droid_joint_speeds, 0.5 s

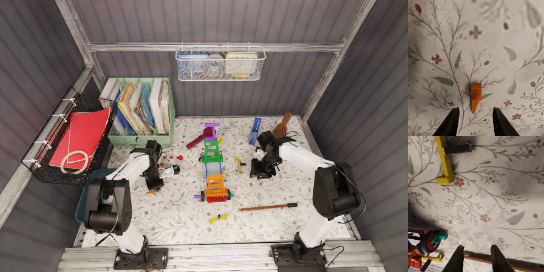R joints 14 102 73 -58 -15 20, 306 -180 74, -4 27 -96, -9 -96 -26, 30. L joints -5 95 62 -57 -1 65, 282 274 59, 0 0 -100, -94 -33 0, 37. Camera -107 67 894, 63 -1 -78, -2 -100 0

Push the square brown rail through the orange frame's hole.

[0.06, -0.17, -0.18, -0.01, 0.11, -0.65, 0.67, 0.00, 0.00, 0.00, 0.00, 0.00, 0.00, 0.57]
